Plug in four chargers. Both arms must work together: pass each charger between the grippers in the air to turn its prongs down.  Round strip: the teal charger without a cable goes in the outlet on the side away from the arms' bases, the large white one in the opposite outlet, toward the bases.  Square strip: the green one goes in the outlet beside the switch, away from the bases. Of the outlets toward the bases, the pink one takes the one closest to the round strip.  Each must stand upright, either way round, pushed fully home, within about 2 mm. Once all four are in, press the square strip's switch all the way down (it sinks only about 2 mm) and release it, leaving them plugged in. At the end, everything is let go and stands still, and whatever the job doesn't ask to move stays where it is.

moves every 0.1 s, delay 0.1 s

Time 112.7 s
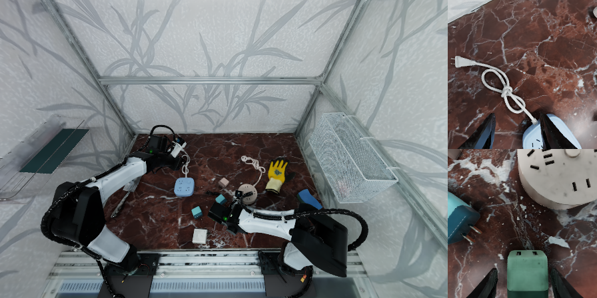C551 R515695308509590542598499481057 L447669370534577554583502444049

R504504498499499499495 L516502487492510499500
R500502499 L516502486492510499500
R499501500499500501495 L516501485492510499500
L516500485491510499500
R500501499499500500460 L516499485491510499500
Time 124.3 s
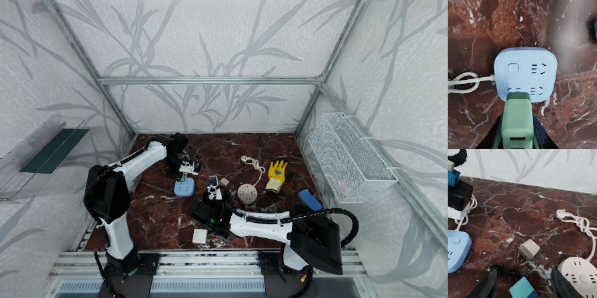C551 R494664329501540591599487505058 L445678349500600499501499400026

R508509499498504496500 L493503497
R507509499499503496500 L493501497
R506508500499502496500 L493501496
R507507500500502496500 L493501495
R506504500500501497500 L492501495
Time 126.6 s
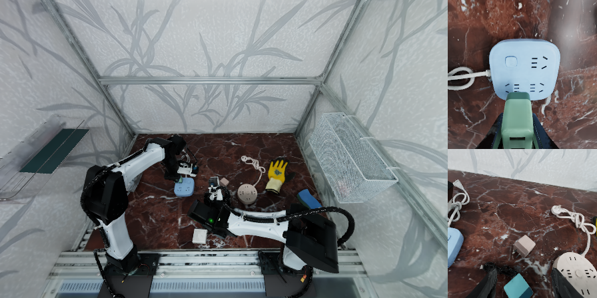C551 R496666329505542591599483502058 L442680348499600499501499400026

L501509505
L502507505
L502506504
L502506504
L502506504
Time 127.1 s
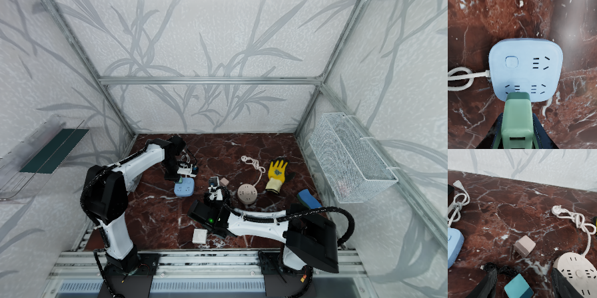C551 R496666329505542591599484502058 L442681348499600499502499400026

L502506503
L501506503
L501506502
L501505501
L500503500
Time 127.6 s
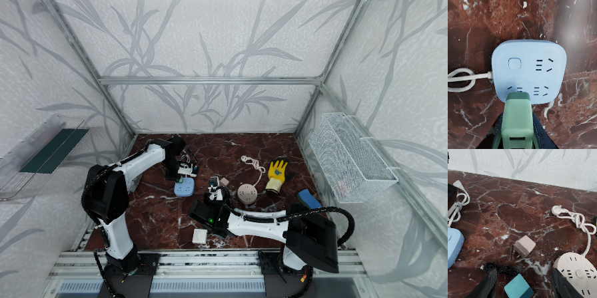C551 R496666329505542591599484502058 L442682349499600500502500400026

hold
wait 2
R497503502497502502500 L500501500
R494505504495504504500 L500502499
R491510507490507506500 L500503499499500501490
R488514509487510509500 L500504499
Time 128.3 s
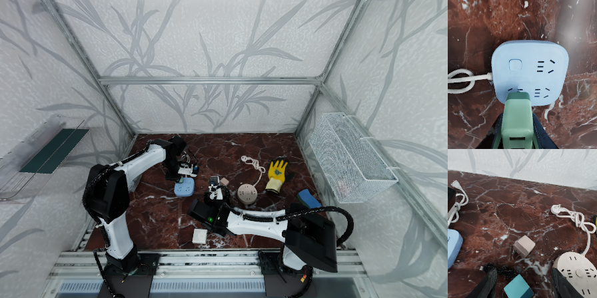C551 R495667330507544590599486499058 L442683349499600500503500400026

R490518508484512510500 L500505498498500501490
R493521505483514510500 L500505498
R496523502482515509500 L500505499498500501490
R498523500482516509500 L500505499
R501523499482518508500 L500507499
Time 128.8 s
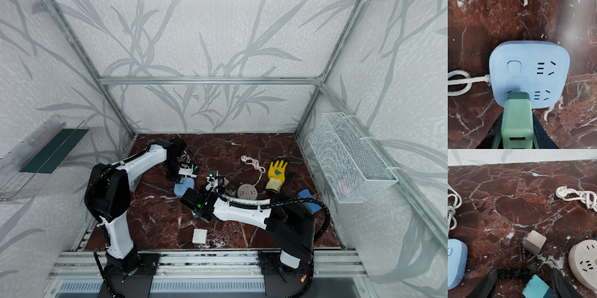C551 R491671335514559579599498484058 L442685349498600498503498400026

R504522497482519507500 L500508499501501500490
R505520496483520506500 L500511498
R508520493483520505500 L500513496500501500490
R509518492484521505500 L499515494498501501490
R511518491484522504500 L498519491496501502490
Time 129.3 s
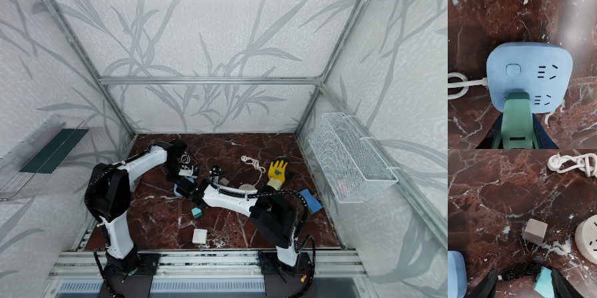C551 R490676337524573564592504462058 L442686349499600499503499400026

R511516490485522503500 L496522488494501503490
R512515489485522502500 L496523487492501503490
R512513488487519500500 L495527484491500504490
R512511487488518499500 L494531480489500504490
R511509487490514498500 L493535478487501505490
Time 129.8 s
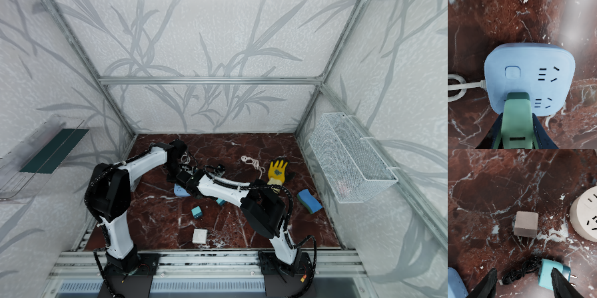C551 R492679338531581550582505442058 L442688349499600499503499400026

R509508488491511498500 L492538476486501505490
R508506489493507497500 L494531481489501504490
R507505491494505497500 L495524485491501503490
R506505492495503497500 L496520488493500503490
R505505493496503497500 L497517490494500502490
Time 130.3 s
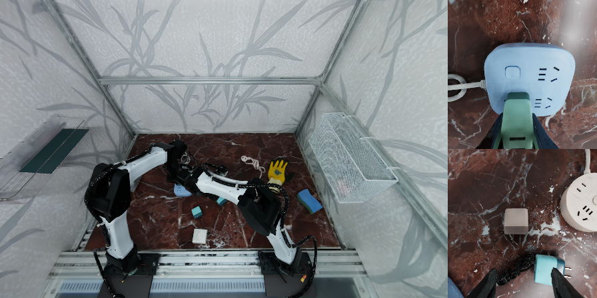C551 R493681336534584542576502435058 L442688349499600499503499400026

R504504495497502497500 L498514492496501502490
R503502496498501498500 L499511493497501501490
R502500498 L499509495
L500507496498500501490
L500504498499501500490
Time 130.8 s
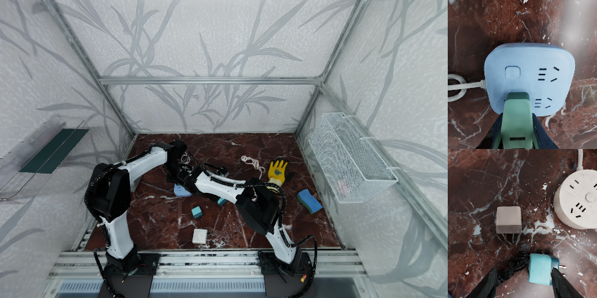C551 R494682335537584539574498433058 L442688349499600499503499400026

L501502500501501500490
L501502500
L501502499
L500502498
L500502498
L500502498
L500502498
L500502498
L500502499
L500502498
L500502498500500500514
L500502499500501500513
L500501498500501500512
hold
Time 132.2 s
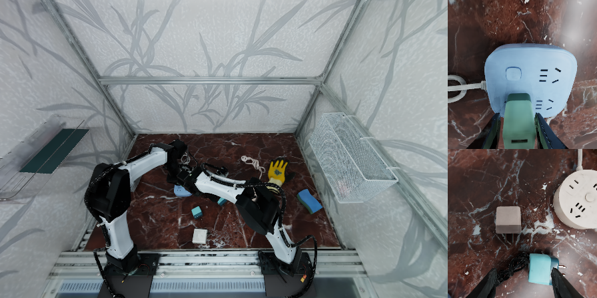C551 R494682335537584539574498433058 L442688349499600499503499400038

L501489500
L501479500
L498465503500500499500
L495453507501499497500
L493451507501499496500
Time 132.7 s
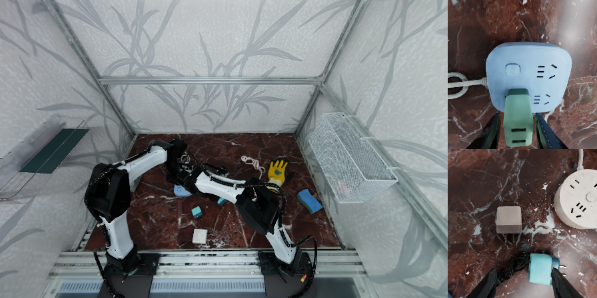C551 R494682335537584539574498433058 L442684350499600499504499400038

L489451505499499494500
L489449505498499492500
L489447506498499490500
L493462501497500491500
R501500509500499499505 L497474499496501492500
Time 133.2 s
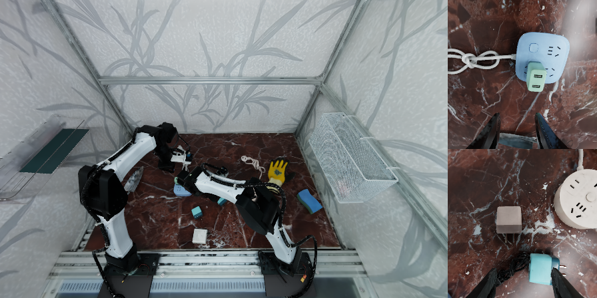C551 R494682335537584539574498433058 L437666356506600503509503400038

R501502519499497499505 L501482500496502492500
R501503530500497500500 L503480507499501491500
R500505539501497501500 L502477512501500491500
R500516535501498501500 L502478513502500491505
R502527528 L504479515503501491505
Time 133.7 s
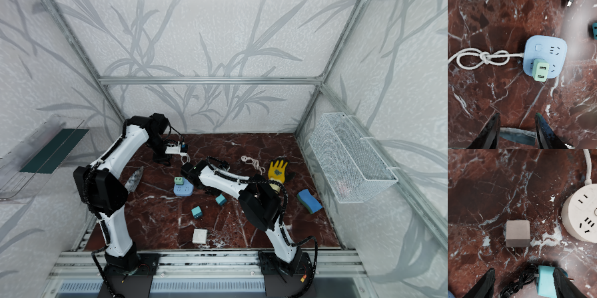C551 R496680344535585540575501434063 L435657361514599505511504401040

R504533520 L506482516504501491500
R506536515 L507483518505501491500
R508535512 L508483519506501491500
R507533511 L508482521507502491500
R506529510499500498500 L508482521507502491500
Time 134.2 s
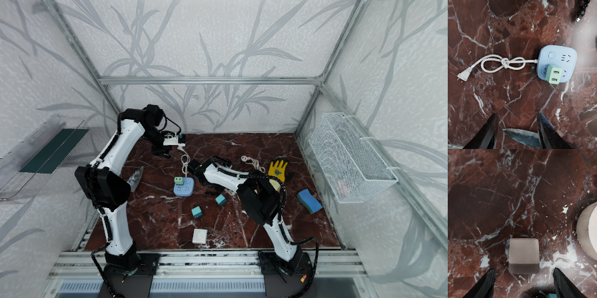C551 R499688349535585540575500434063 L436651368521597512512510401042

R506527508 L509481521508502491500
R505523506 L510482520508502491500
R506521503498500497500 L510482520508502491500
R504518502498500497500 L511483521508502491506
R503517501498500497500 L511485521508502491506
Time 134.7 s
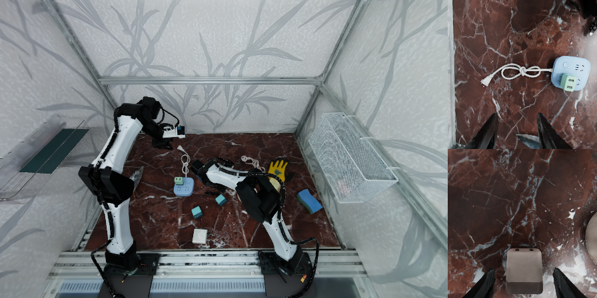C551 R501692351535585540575501434063 L439644376529593523513520403044

R503516500498500497495 L511488520508502491500
R503515500498500497495 L512488520508502492500
R504515500498500497493 L513487521508502491500
R504513500498500497500 L515487521508502491500
R503507500499500498495 L519489512505503489500
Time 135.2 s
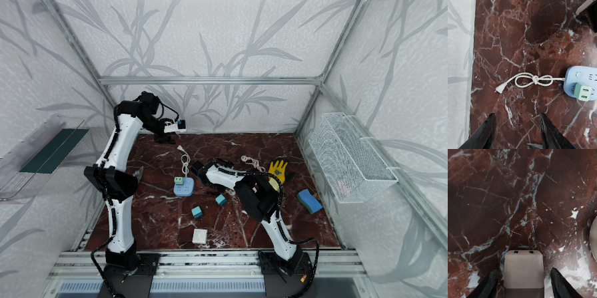C551 R501695351536585539575499434056 L441640382535589530513527405048

L522490506503503488500
R500499501501500500495 L525489502501503487500
L527489501501503487500
R500499500500500500460 L528487497500503488500
R500498500500500500460 L531484494500503488500
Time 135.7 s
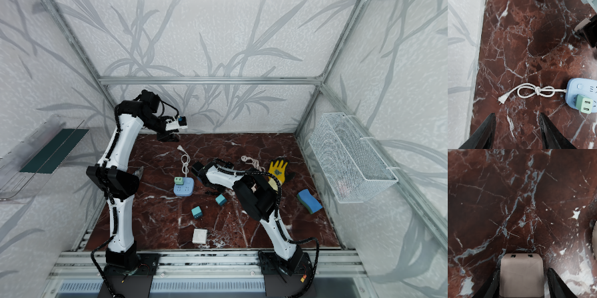C551 R501696351537585539575498434040 L447638384545584530515526405048

R500499500500500500461 L532482490499504488500
R500499500500500500461 L531479488499503488500
R499487500500500500461 L527479485499503488500
R499475500 L525482482497503489500
R497460499504495498490 L521482479496502491500
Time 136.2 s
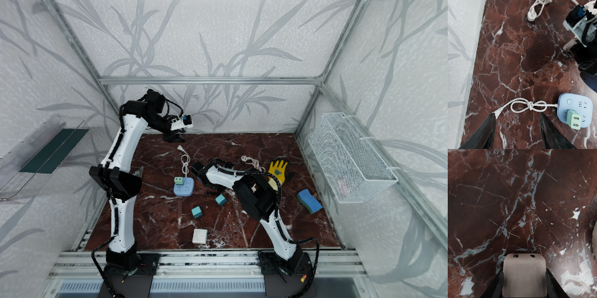C551 R502696351537585538575496434040 L456638380553582523515518403048

R495448498509491496490 L519477478498502492500
R496449498509491496490 L515478479498502493500
R494447495513487494490 L513479476497502493500
R496450493514484492490 L513481475496502493500
R497453492516481489490 L516484471494502493500
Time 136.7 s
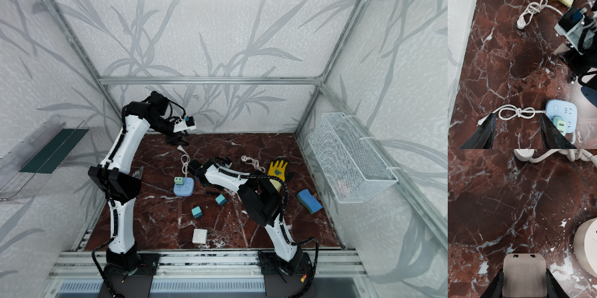C551 R501683349539578550582495444040 L459637374556581518515511402048

R494452494518480490490 L519484469493502493500
R491452498520480491490 L520485468492502493500
R491452499521480491490 L520486468492502493500
R490454500521479492490 L518487468492502493500
R489454499522479492490 L518487467491501493500
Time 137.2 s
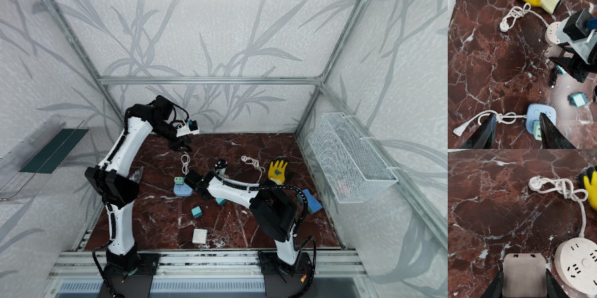C551 R501674345534564569593489464040 L464638365558581508514500401048

R487454500522479493490 L518486468492501493500
R485454500522479493490 L519486468491501493500
R484455500522479494490 L519486468491501494500
R483456499522479494490 L518487468491501494500
R482456498523479495490 L517488467491500494500
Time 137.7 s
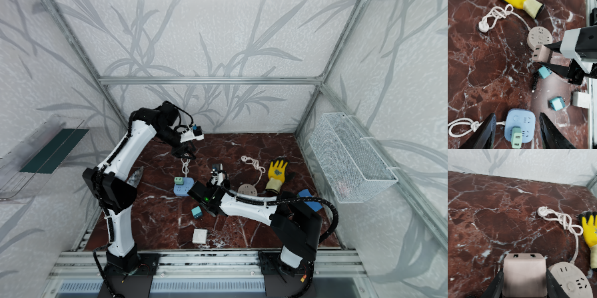C551 R501665341519543588597475491040 L470640354560580496514485402048

R481455498523479496490 L516488467491500495500
R480454497523479497490 L516487469491500495500
R480452497523478498490 L517486470491500494500
R479452496523478499490 L516488472492500494500
R478453494522476500490 L516488474493500494500
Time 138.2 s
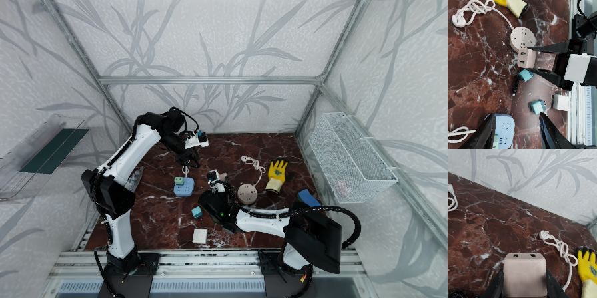C551 R500661339501524597590458510040 L475642344560579485514471405048

R476454492522474500490 L517487478496500494500
R476454491522474501490 L518486483498500493500
R479456493519479504490 L514485487499500493500
R480456492518480505490 L513484490500500493500
R483458492517481505490 L512485491500500493500
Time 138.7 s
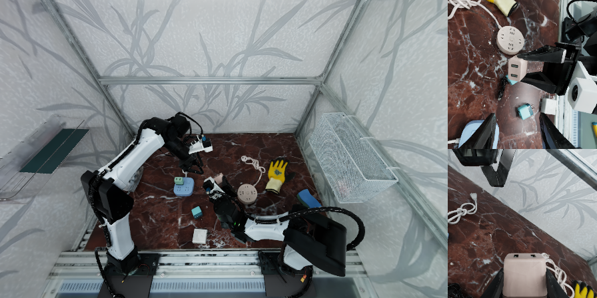C551 R496657336479511597580445523040 L479643339561577480515465407048

R486463492516481505490 L512485490501500494500
R486464491517481504490 L512485490501501494500
R485464490517480504490 L511484491502501493500
R486465490515482505490 L511484492502501493500
R486467490513484506490 L511485492501501493500
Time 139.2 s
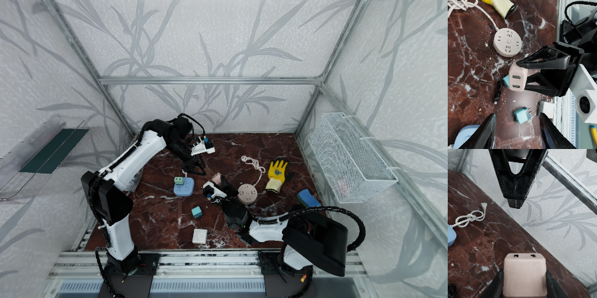C551 R495655335465504594571436529040 L481644337562576480515464408048

R488468492511488508490 L510484493502501494500
R490469493509491509490 L508484494502501494500
R492471494508493510490 L506484494502501494500
R493473495507494510490 L505484494502501494500
R494474495506494510490 L505483494502501495500
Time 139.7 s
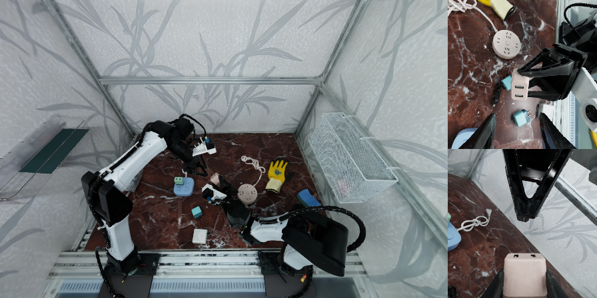C551 R493653334458500591568434531040 L483644337562576480515463408048

R495477496505495509490 L505483494502501495500
R497481497504497507490 L504485495502501495500
R499486498503498506490 L503489497502501496500
R500493499502499503490 L502494500
R500498500
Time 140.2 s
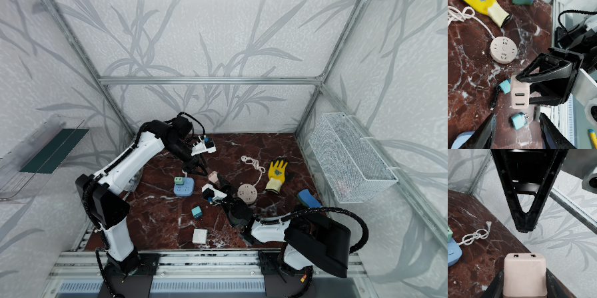C551 R492647333454492588571437532040 L484640335566573481512464407048

L501502501
R501502501 L500502502
R501503501 L500502502
R501503500 L500502501
R500503500 L500502501
R500503500 L500502501
R500502500 L500502501
R500502500 L500502501
R500502500 L500502501
R500502500 L500502501
R500502500
R500502500
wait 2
